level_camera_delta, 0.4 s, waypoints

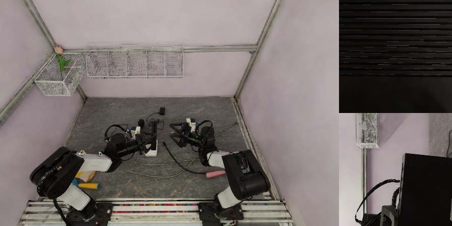R 9 684 444, -91 1 42, 0 100 -2, 91. L -86 722 420, 89 13 45, 9 -99 10, 66. Camera 878, -1 77 64, 100 1 0

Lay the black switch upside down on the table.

R500499500500500500501 L509467500509503492459
